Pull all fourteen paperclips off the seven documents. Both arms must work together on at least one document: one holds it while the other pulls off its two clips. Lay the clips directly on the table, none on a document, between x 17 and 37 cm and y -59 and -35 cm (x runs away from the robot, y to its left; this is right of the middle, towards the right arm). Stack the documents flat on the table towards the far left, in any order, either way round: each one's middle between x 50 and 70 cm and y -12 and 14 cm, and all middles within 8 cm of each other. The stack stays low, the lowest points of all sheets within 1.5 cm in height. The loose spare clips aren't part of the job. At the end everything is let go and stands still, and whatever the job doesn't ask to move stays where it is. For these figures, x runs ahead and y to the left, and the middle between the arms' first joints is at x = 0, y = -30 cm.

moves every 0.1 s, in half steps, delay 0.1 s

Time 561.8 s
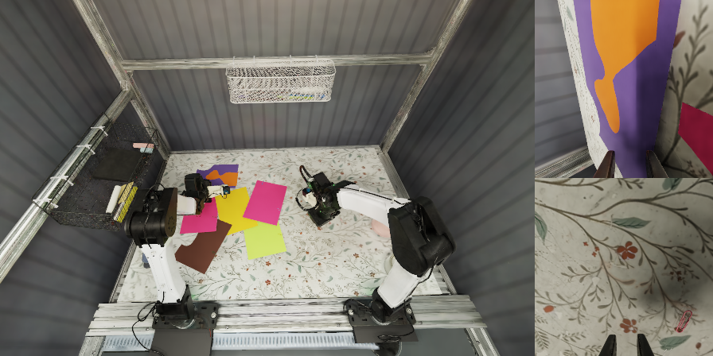C552 R541696350493599513585499553017 L424701398499556583502583444024

R424476533502460506500 L502450470
R423474529501456504500 L507426471502504501500
R431474527501462504500 L506430476
R424476527502460506500 L527438476512516499505
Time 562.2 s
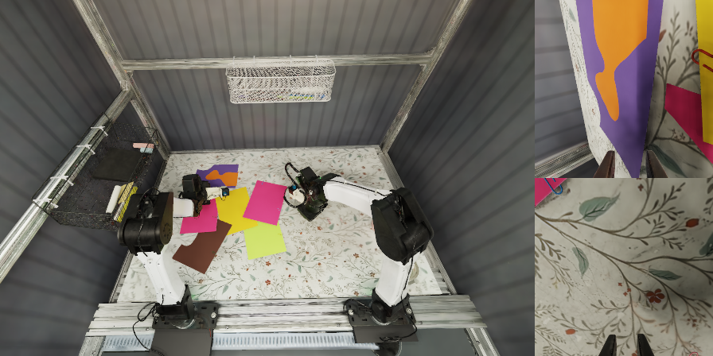C552 R531696356491599511574499567017 L425696394499556583502583444024

R424476525499456504500 L550460472515528496505
R434476522499464504500 L548478472514528496500
R426478524499458504500 L557462480521532494500
R425478521497456503500 L567438488531536493500
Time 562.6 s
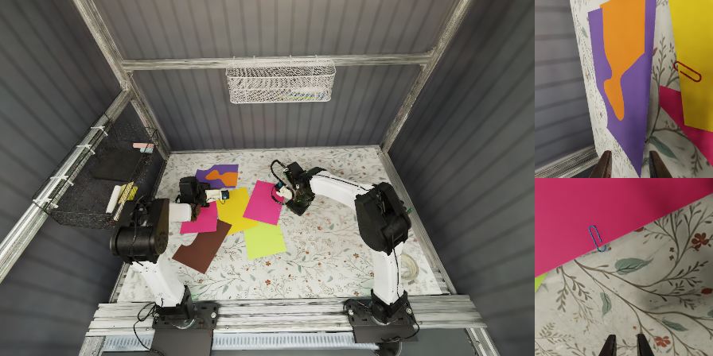C552 R521696361489599510561499579017 L428694389507554584500584445028

R435478520497462503500 L560438492530532496500
R438492515497466505500 L568434490534536495508
R444502507495468504500 L573432486538540494508
R441514512497470503500 L583432477539546491508
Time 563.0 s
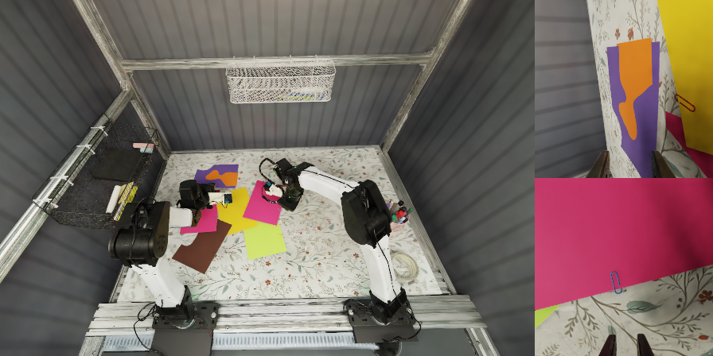C552 R512697365488599507547499588017 L436690387521545587496589454034

R441518512497474505500 L587428476539546491500
R455508504497480505500 L569432485536536494500
R469490500500486506500 L560436486534534495505
R477478500500490506500 L552442486530530496505
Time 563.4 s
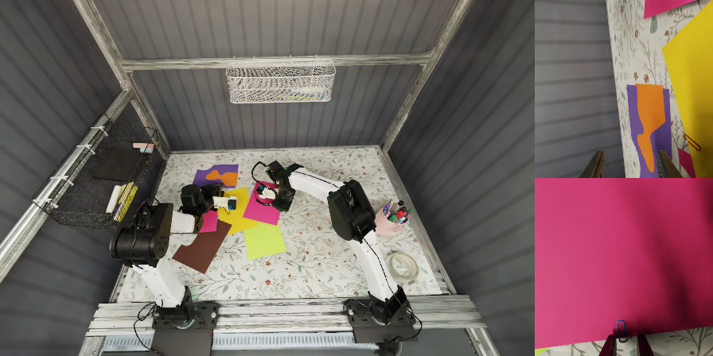C552 R507704367489599504538500592017 L446686384538533586494594467040

R479472500502492508500 L549450482526528495500
R479472500502494508500 L545460482522526496500
R481474499500494506500 L535470484518520497500
R481474499500494506500 L529476486516516498500
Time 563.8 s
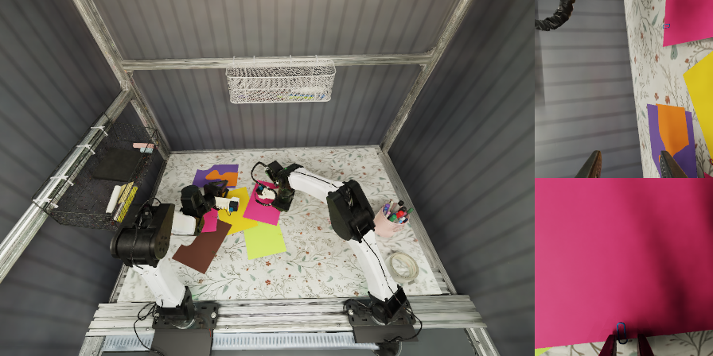C552 R506704367489599504537501593017 L452680382549523584493597477044

R483476498502496506500 L527482486512514499500
R489486497 L527488486510514499500
R496494495 L527490486510514499500
R499494498 L527492486508514500500
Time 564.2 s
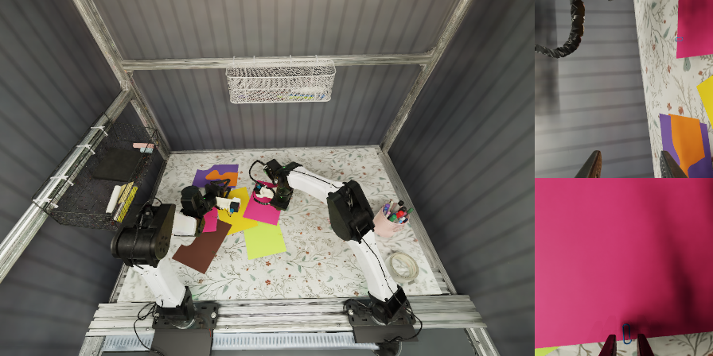C552 R504701367486599504535501594017 L455677381553518583494598483044

R502494499 L523496485506512500500
R502494501 L516496489506510500500
R501494502 L512500491504508501500
R501494502 L508502492502506501500
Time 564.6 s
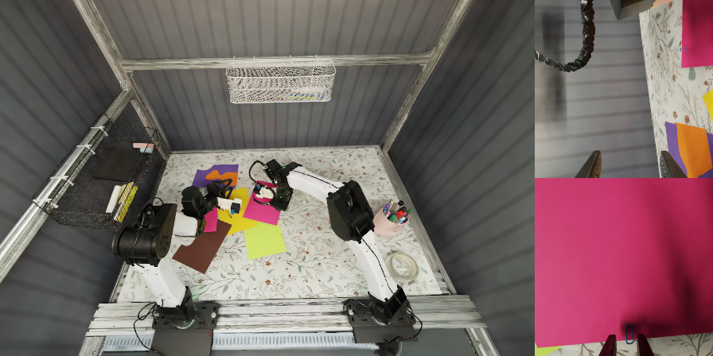C552 R504701367486599504535501594017 L457676381557515581494599486044

R501494502 L506502492
R501494502 L506502492
R501494502 L505502495
R501494502 L503500497
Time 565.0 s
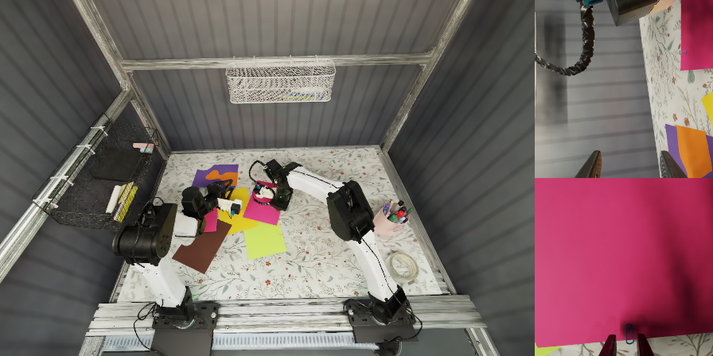C552 R504701367486599504535501594017 L457676380558515580493599487044

R501494502
R501494502
R501494502
R501494502
hold
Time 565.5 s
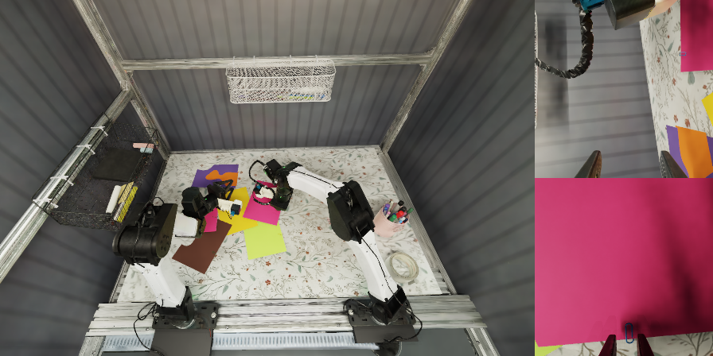C552 R504701367486599504535501594017 L458676380559514580493599488044

hold
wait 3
R506508498500498500500
R512514497500494500500
R512514497
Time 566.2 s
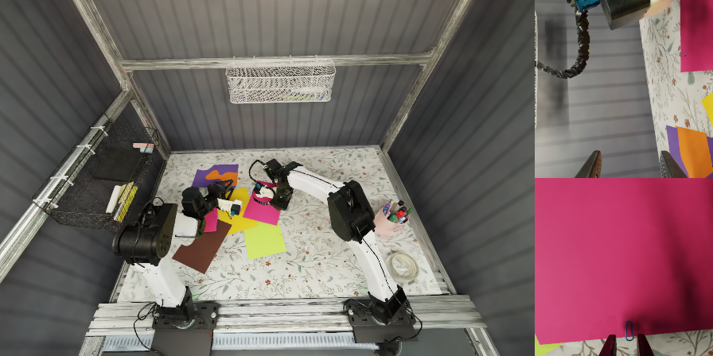C552 R504701367486599504535501594017 L458676380559514580493599488044

R504510501
R499510504
R498514507
R499518504
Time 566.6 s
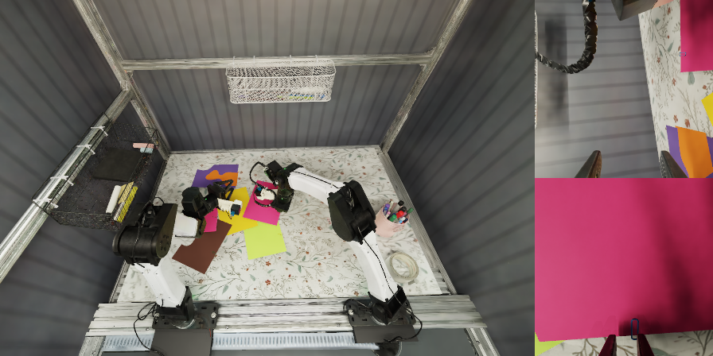C552 R505702365487599503533502594017 L458676380559514580493599488044

R501522504
R501526502
R501526504
R501528504
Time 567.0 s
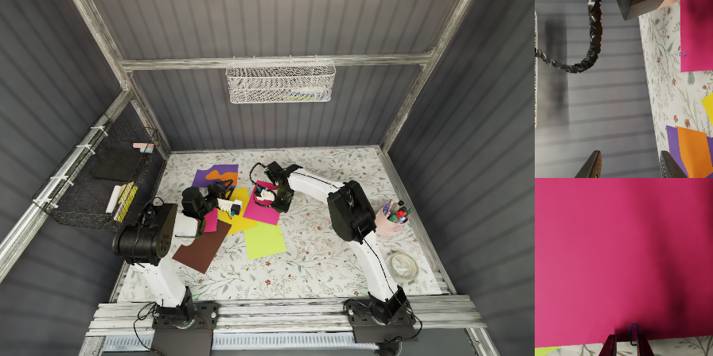C552 R505703365486599503533501594017 L458676380559514580493599488044

R501530502
R501528502
R502526501
R502524501
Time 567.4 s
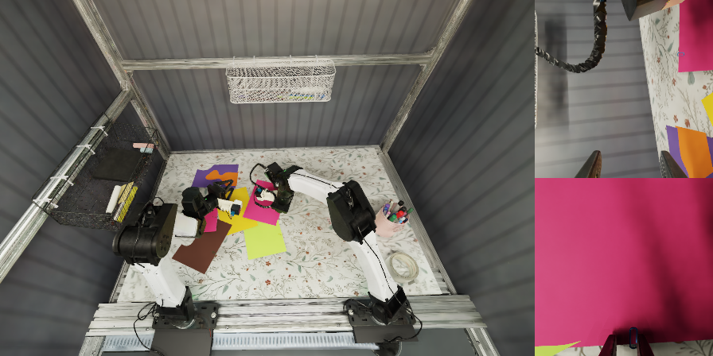C552 R505704366486599504533501594017 L458676380559514580493599488044

R502526501
R502524501
R502524501
R502524501
R502524501
R502522501
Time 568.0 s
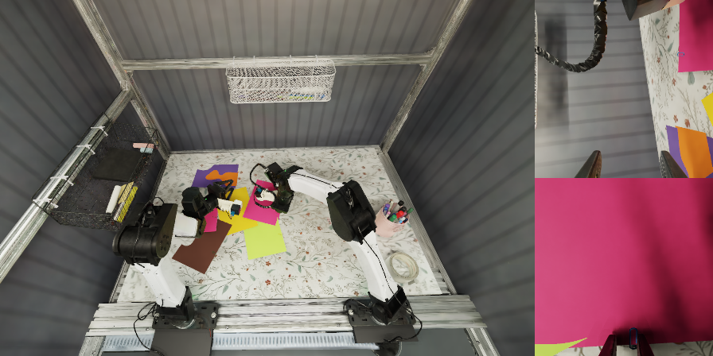C552 R505704366485599504532501595017 L458676380559514580493599488044

R502522501
R502522501
R502522501
R502522501
R502522501
R502522501
R502522501
R503522503498500499500
R504522507494500500500
R504522507496500499495
R504522505496500499495
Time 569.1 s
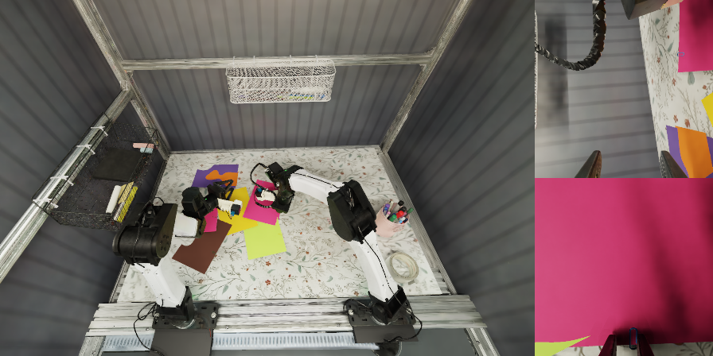C552 R505704366484599503532502595016 L458676380559514580493599488044

R504522505497502497494
R503522503497502497495
R502522501
R502522499
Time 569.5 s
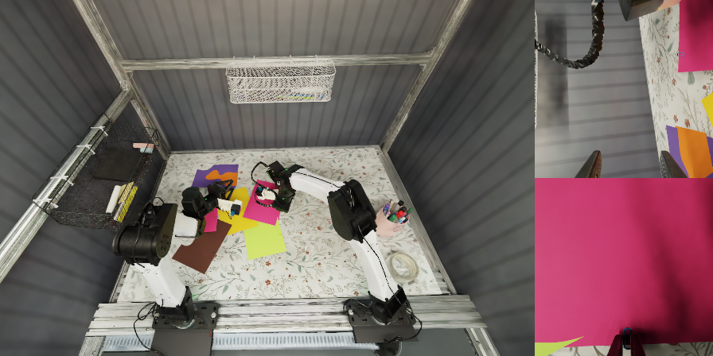C552 R505704367483599503532503595007 L458676380559514580493599488044

R501522498
R501522498
R501522498
R501520498499500496495
R502520499501500496495
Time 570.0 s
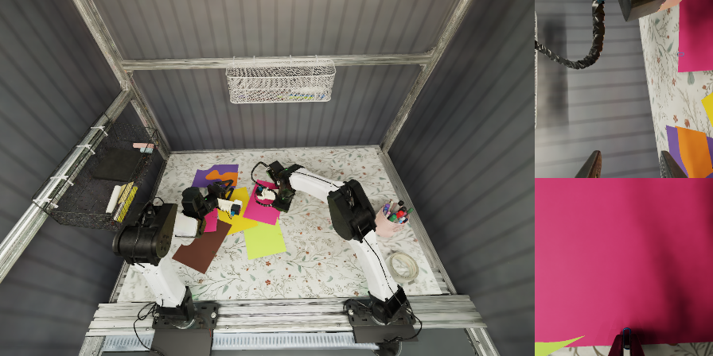C552 R505704367484599503532503595006 L458676380559514580493599487044

R502520499501500496495
R504520499501500496495
R504520499501500496495
R504520499501500496506
R504520499
R504520499
R504520499
R504520501
R504520501
R504520501
R504520501
R504520501
R504520501
R504506499
R502492499
R505462495
R510434491
R508434492
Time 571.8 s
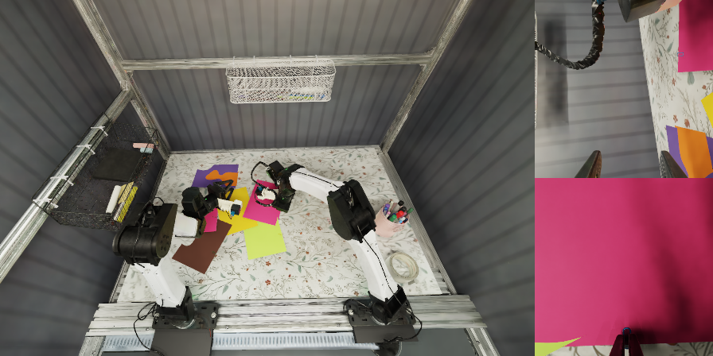C552 R505704367484599503532502595005 L458676380559514580493599487044

R517414479502496499500 L512500484501510498500
R526396466502494499500 L525502470501520496500
R527390463502492501500 L530500467503522495500
R539390452505490503500 L537494461505528495506
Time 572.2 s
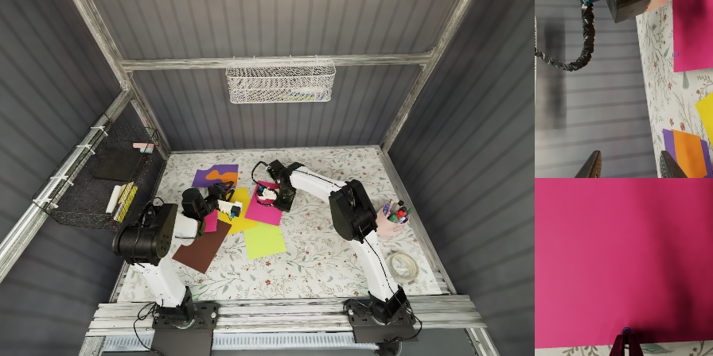C552 R507700365487599501531503595005 L459678378561515578493599486044

R550402441505488505500 L542492457507532494506
R560416425503486503500 L546492450509536493500
R540426450505488505500 L537490461507530496500
R538428456508488508500 L538490458507532496500
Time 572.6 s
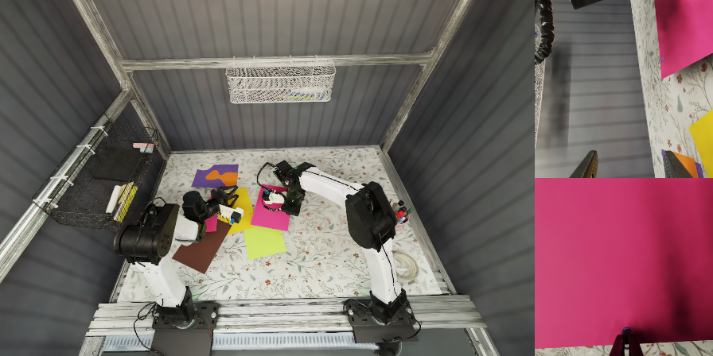C552 R515693355489599499526504597005 L464678372571513569494599487050

R541432452508486508500 L540488456509534495500
R556432433506484507500 L546490448509536495500
R539432452508488508500 L536494457507530496500
R537432453509488510500 L536494457507530496500
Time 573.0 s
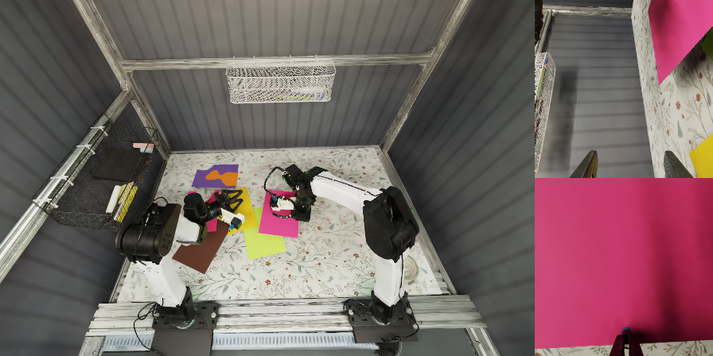C552 R523689347489599498520504598005 L469678366580511559495599489050

R541436447507486509500 L537492455509532493500
R556440431504484507500 L543494447509536493505
R541442445504488507500 L533494456507530494500
R540442441502486508500 L540492448507536494505
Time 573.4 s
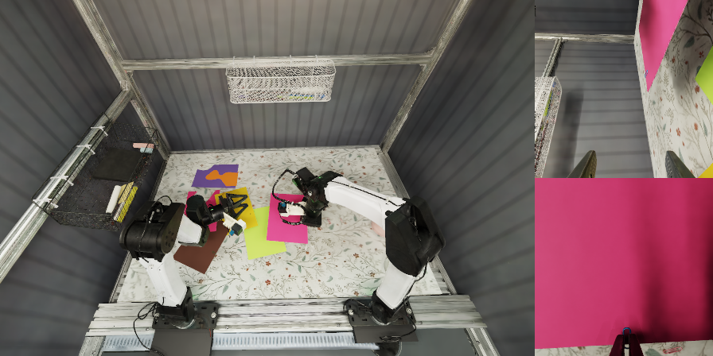C552 R530685340488599500515502599005 L474678360588507548496600491053

R542446435502486506500 L549492437509544493500
R538454442499488504500 L562498425508552492500
R524458458500492506500 L569500419508556492500
R508464475500496506500 L548494441507540494500
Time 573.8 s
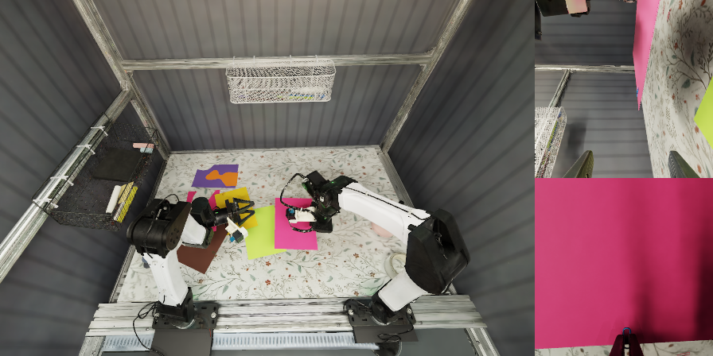C552 R535682334487599500509501600005 L482679352595504530498600493056

R506472478499498504500 L552490455509536493500
R504472478 L561492467511534493500
R504472478 L573500470509534493500
R505474480 L572502476507524494500
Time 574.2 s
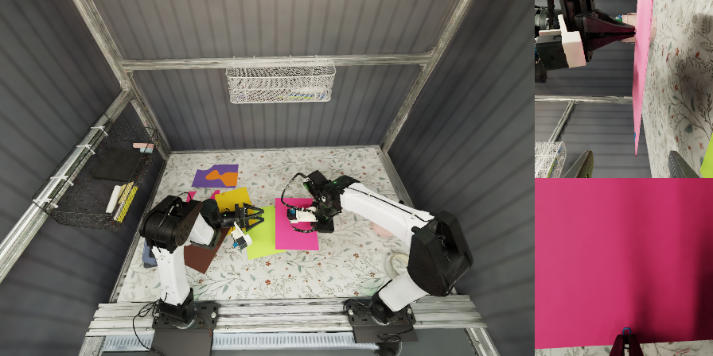C552 R536681333487599500508501600005 L491679345599501511500600495056

R503480487 L558494486505514496500
R502492491 L549492497505506496500
L535492507
L530496510
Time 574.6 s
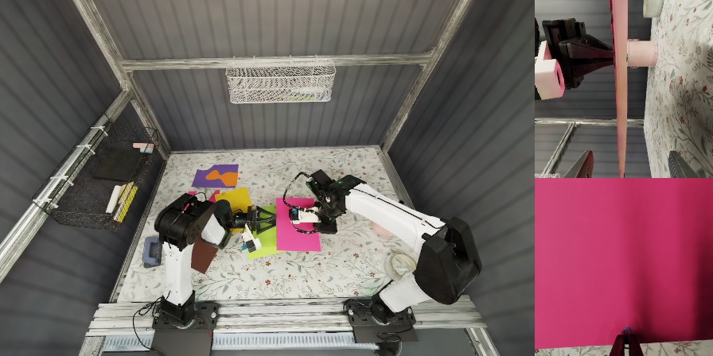C552 R536677331485599500508501600005 L502680341600499500501600496056

L524498512
L524498510
L522500511
L519502509
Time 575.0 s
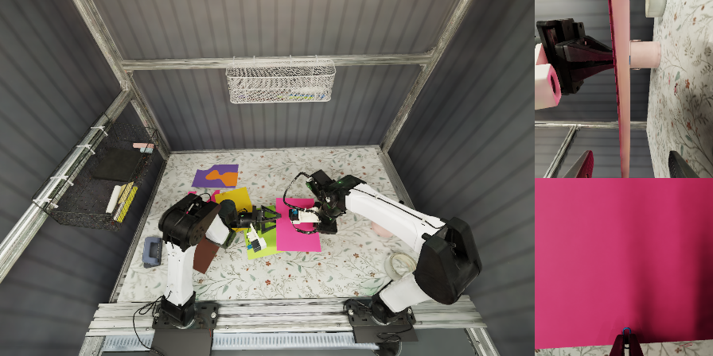C552 R536677331485599500508501600005 L506679341600498500502600498056

L519504509
L519504509
L515504510
L509504510
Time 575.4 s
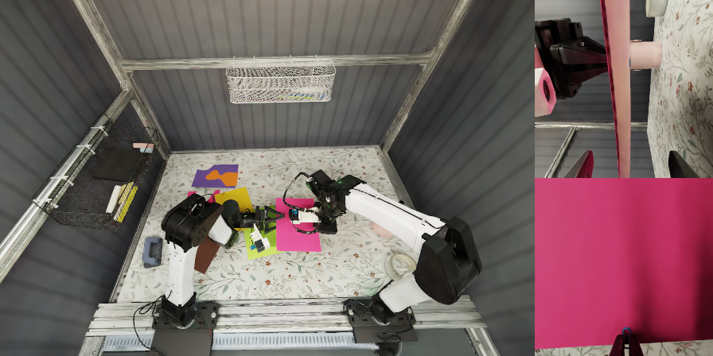C552 R536677331485599500508501600005 L508679341600498500502600498056

L503502510
L502502508
L502502508
L502502508
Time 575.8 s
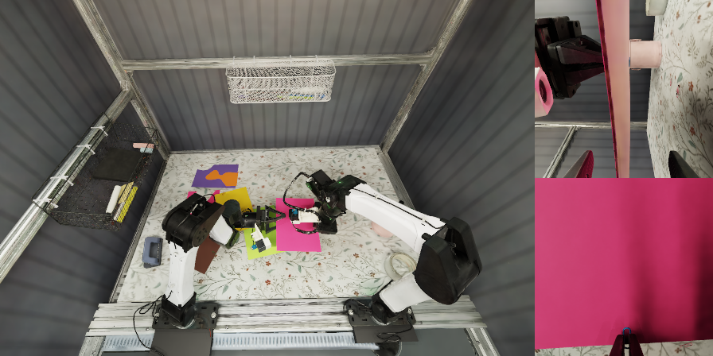C552 R536677331485599500508501600005 L509679341600498501502600498056

L502502506
L501502504
hold
hold
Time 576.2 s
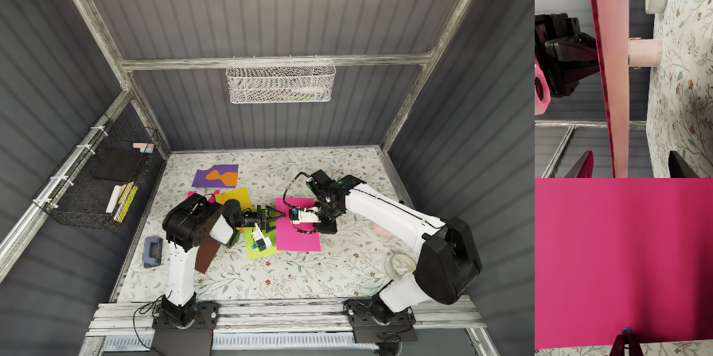C552 R536677331485599500508501600005 L509679342600498501502600497056

hold
hold
R500502500499500496500 L500500500500500500480
R500502500500500494500 L500500500500500500480
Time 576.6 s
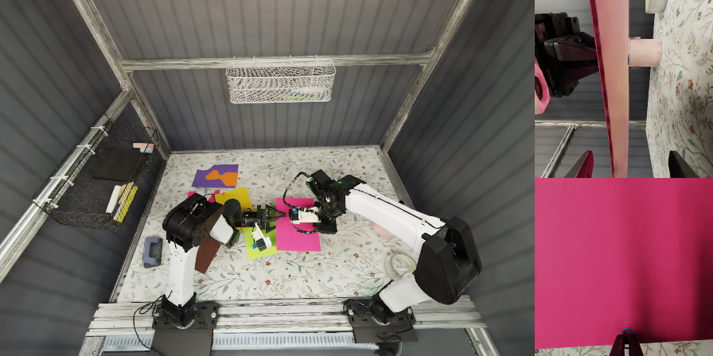C552 R536678331485599500508501600005 L509680342600498502502600497052

R502500501499500490500 L500500500500500500489
R502496501501500487500
R501492502502500491500 L500500500500500500464
R499488502502500493500 L500500500500500500464
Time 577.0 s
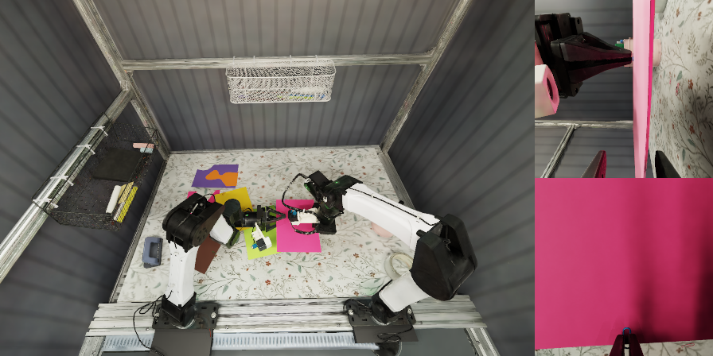C552 R536679331489599499508502600005 L509680342600498502502600497027

R499486504 L500500500500500500484
R501488502503500497506 L500494500
R501490502 L500494500
R501490502 L500494500
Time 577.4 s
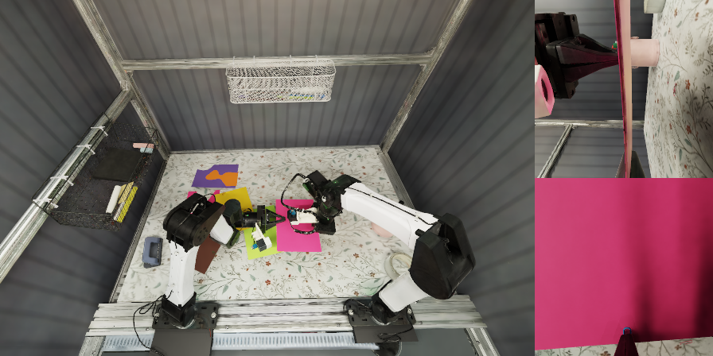C552 R536679331490600499508502600000 L509680342600499502501600496000

R499492502 L500494500
R499492502 L500494500
R500506500501500502514 L500494500
R499518498501500504507 L500496500
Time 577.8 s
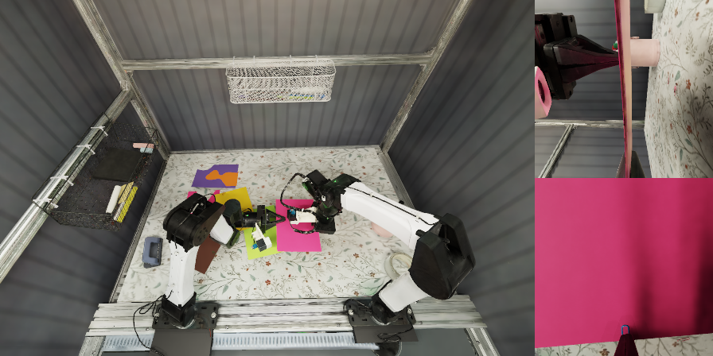C552 R536678332491600500508501600002 L509680342600499502501600496000

R499524498500500506500
R499528498500500508500
R514520498500500508495 L500494500
R524516496500500508495 L500490500
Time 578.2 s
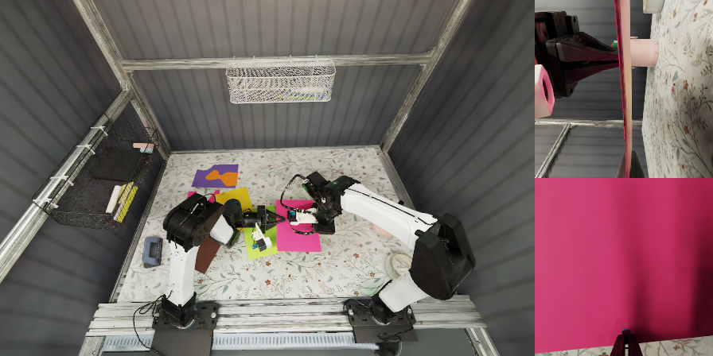C552 R536680332490600501508500600002 L509681342600500502500600495000

R536514494498498507500 L500490500507500496500
R549514491 L499490498507500496500
R563516489 L499490498505502496500
R575520486495498495506 L499494498
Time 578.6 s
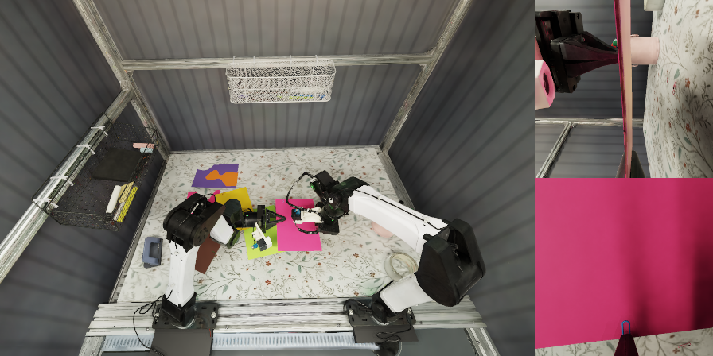C552 R539679332484599502509499600000 L509680343600499503501600496000

R577530485494508493500 L499496496
R569534485495518495500 L501504498
R561534494500530500500 L499514498493500504500
R559536504505540503500 L500516500491498507500
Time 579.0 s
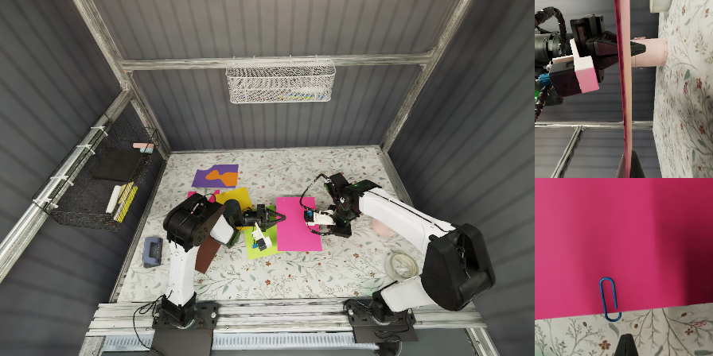C552 R551683331488599499516503599000 L510678342600496501504600501000

R557540511507548502500 L500516500491498507500
R556540514507552502500 L498514501493498504500
R545536514507554502500 L499508502
R537532515509554504500 L498504501
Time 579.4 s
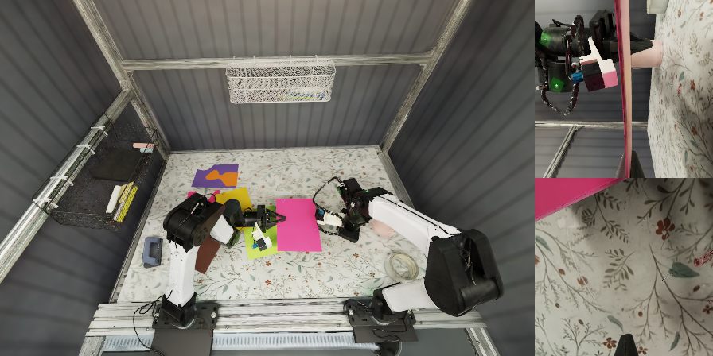C552 R560689331489599501539503592000 L510679342600498501502600498000

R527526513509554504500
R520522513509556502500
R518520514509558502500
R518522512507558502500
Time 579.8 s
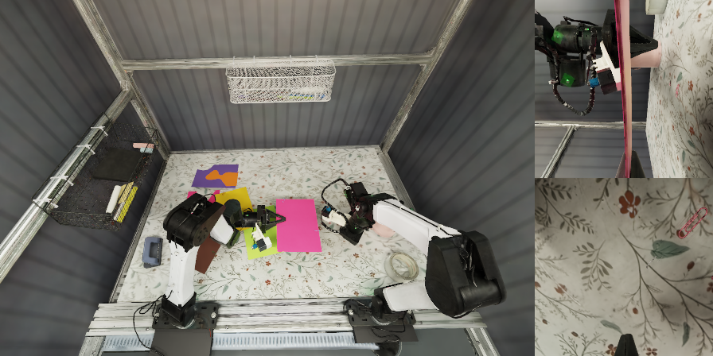C552 R564694332490599505561502579000 L509680342600498501502600497001

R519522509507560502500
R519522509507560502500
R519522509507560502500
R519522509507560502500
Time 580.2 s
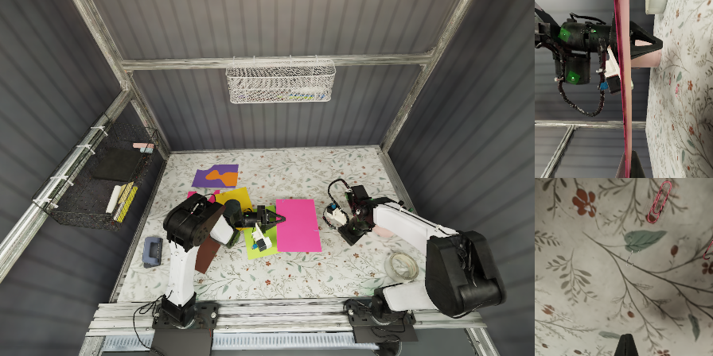C552 R566697332492599508580502560000 L509680342600498501502600497001

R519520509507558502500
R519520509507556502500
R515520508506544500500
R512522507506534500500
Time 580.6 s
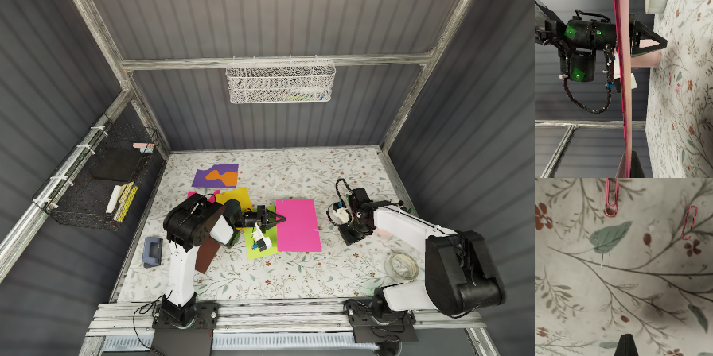C552 R568699333493599510593502537000 L509680342600498501502600497001

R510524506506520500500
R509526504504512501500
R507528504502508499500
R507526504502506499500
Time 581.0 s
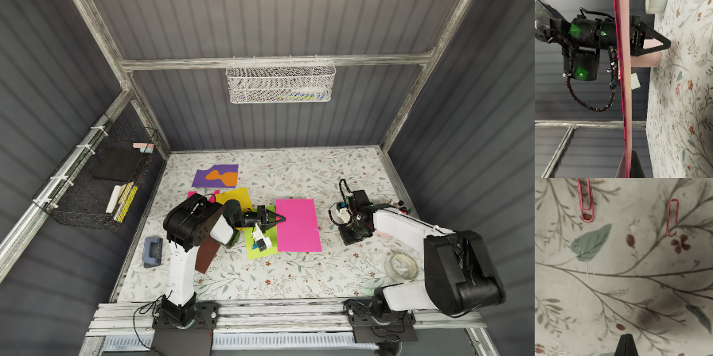C552 R569701333494599512596502528000 L509680342600498501502600497001

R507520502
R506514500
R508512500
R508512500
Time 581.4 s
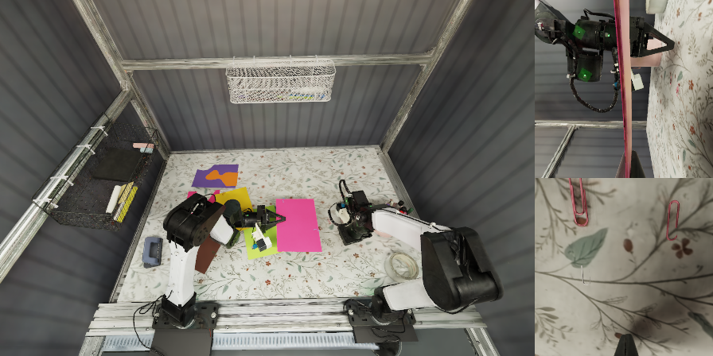C552 R569703334494599513596502527000 L509680342600498501502600497000

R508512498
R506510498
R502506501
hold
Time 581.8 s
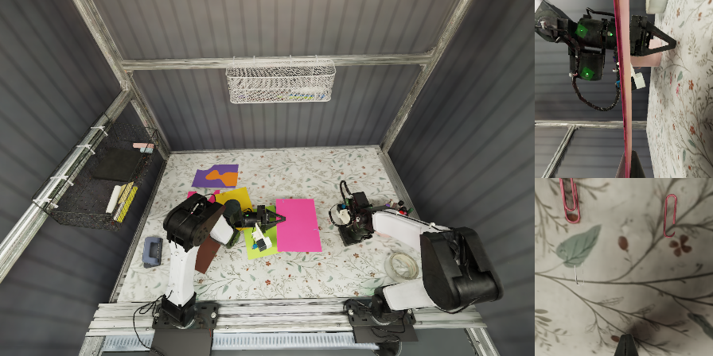C552 R569704333495599513596502526000 L509680342600498501502600497000

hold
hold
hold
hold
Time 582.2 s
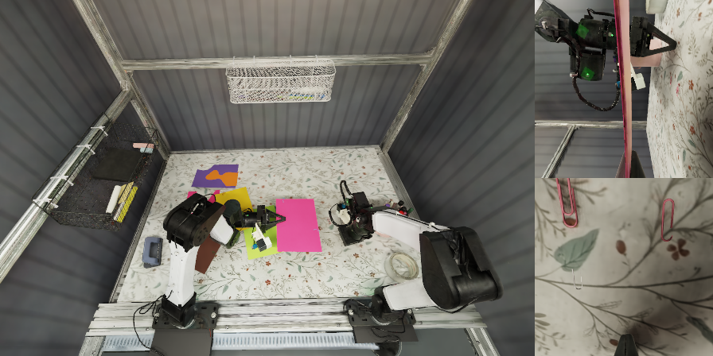C552 R569704334495599514597502526000 L509680342600498501502600497000

R501500498500500500517
R501500498500500500517
R499500498500500500511
R500498500
hold
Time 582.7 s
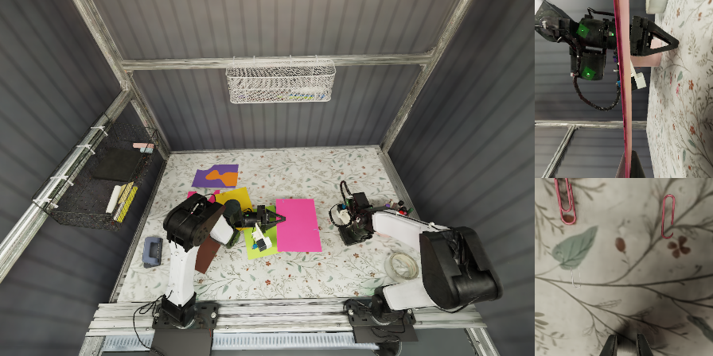C552 R570704333495599513597502526016 L509680342600498501502600497001

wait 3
R498470501500496500500
R498444501500492500500
R492424502502476499500
R487416506502462501500
R483422498500450500500
R483428490496444499500
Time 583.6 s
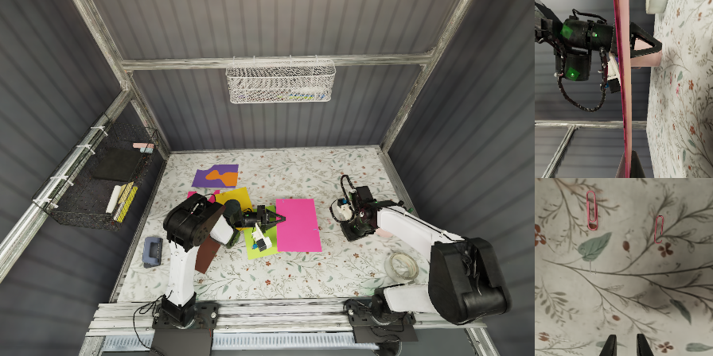C552 R569695335494599516594500534016 L509680342600498501502600497000

R480430487494440502500
R476426488497438503500
R472426487497438505500
R470424488497436505500
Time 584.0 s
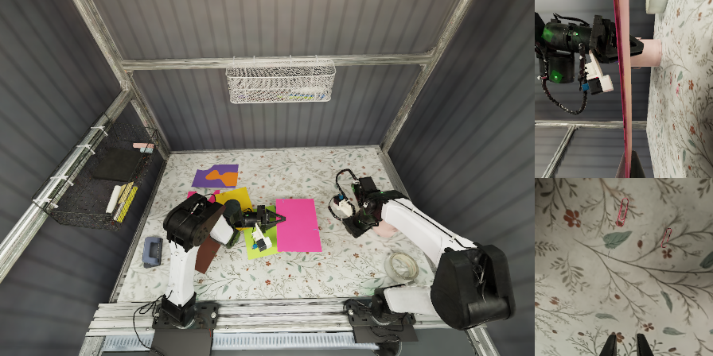C552 R568685335493599513583499556016 L509680342600498501502600497000

R465428485495436505500
R462434483495436504500
R449450481495436504500
R440466479493438504500
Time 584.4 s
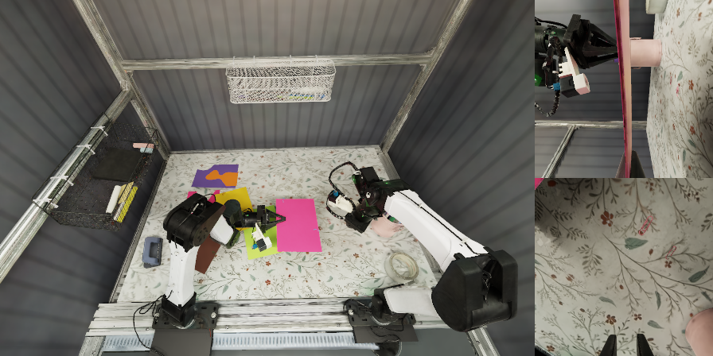C552 R565675335490599512564497577016 L509680342600498501502600497000

R427482483493438504500
R421490484493440504500
R414494488495440505500
R414492490495444505500
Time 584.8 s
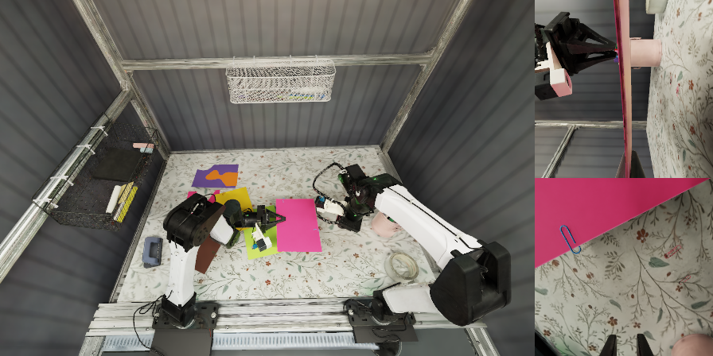C552 R555673333488599506538499592016 L509680342600498501502600497000

R438492494495460505500
R445494494497468505500
R450498493497472505500
R446500494497472505500
